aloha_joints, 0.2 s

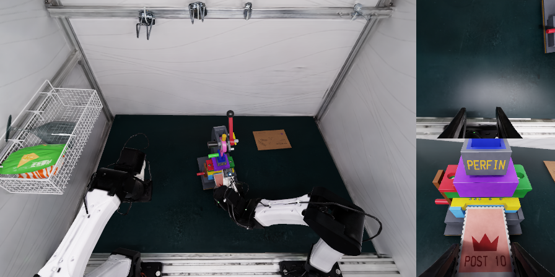R joints 58 99 43 11 38 32, 294 -23 68, 82 16 -56, 18 -98 -1, 65. L joints -12 60 60 -70 -4 -12, 215 272 180, 34 0 -94, 1 -100 0, 40. Camera -121 56 877, 64 -1 -77, -1 -100 1
[-0.214, 1.046, 1.047, -1.223, -0.071, -0.208, 0.43, 1.016, 1.724, 0.751, 0.194, 0.663, 0.550, 0.70]

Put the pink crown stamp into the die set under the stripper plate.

[-0.214, 1.046, 1.047, -1.223, -0.071, -0.208, 0.43, 1.010, 1.744, 0.734, 0.254, 0.669, 0.526, 0.59]
